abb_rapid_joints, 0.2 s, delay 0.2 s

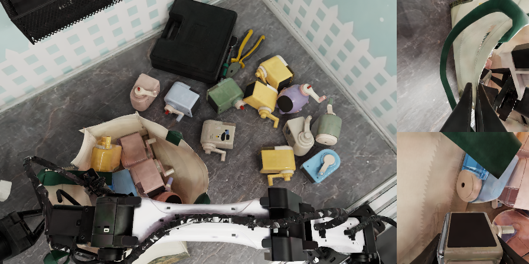R joints 56 137 132 -73 9 51, 301 109 112, 23 9 -97, 8 -99 -7, 59. L joints 5 100 81 -58 52 8, 368 210 187, 21 -76 -61, -22 -65 73, 3. Camera 160 1 820, 29 -18 -94, -53 -85 0
T_ROB_R: MoveAbsJ [56.3,137.3,132.4,-72.8,9.1,50.9], vmax, fine, tool0;
T_ROB_R: g_MoveTo 58.8;
T_ROB_L: MoveAbsJ [5.0,100.5,80.8,-58.2,52.4,8.1], vmax, fine, tool0;
T_ROB_L: g_MoveTo 3.3;

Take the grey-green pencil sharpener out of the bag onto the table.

T_ROB_R: MoveAbsJ [53.5,130.5,126.9,-72.3,7.0,42.2], vmax, fine, tool0;
T_ROB_R: g_MoveTo 52.6;
T_ROB_L: MoveAbsJ [5.0,100.4,80.8,-58.2,52.4,8.1], vmax, fine, tool0;
T_ROB_L: g_MoveTo 0.0;
